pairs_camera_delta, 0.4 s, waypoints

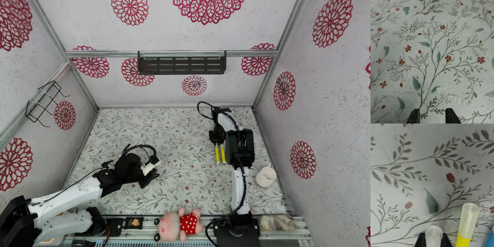R 185 124 991, 2 70 72, 100 1 -3, 14. L -143 238 802, 62 14 77, 54 64 -55, 26. Camera 875, -1 -64 -77

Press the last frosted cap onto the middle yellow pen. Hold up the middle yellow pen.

R: position x=+3 y=+2 z=+18 rotation rx=+0.0 ry=-1.4 rz=-1.2 grip=-14 | L: position x=-1 y=+0 z=+0 rotation rx=-0.2 ry=-0.3 rz=-0.6 grip=+1
